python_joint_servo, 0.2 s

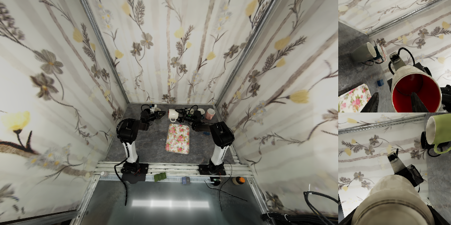R joints 21 108 54 60 -51 103, 397 -15 222, 31 95 5, -13 10 -99, 82. L joints -9 111 50 70 56 -74, 419 90 206, 39 -92 7, -39 -9 91, 39. Camera -148 49 877, 65 0 -76, 1 -100 2
right.servo_j([0.368, 1.884, 0.941, 1.041, -0.899, 1.793])
right.gripper.move(0.082)
left.servo_j([-0.160, 1.934, 0.872, 1.214, 0.985, -1.298])
left.gripper.move(0.039)

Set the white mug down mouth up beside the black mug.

right.servo_j([0.372, 1.872, 0.935, 1.035, -0.886, 1.793])
right.gripper.move(0.042)
left.servo_j([-0.180, 1.941, 0.871, 1.212, 0.947, -1.287])
left.gripper.move(0.040)
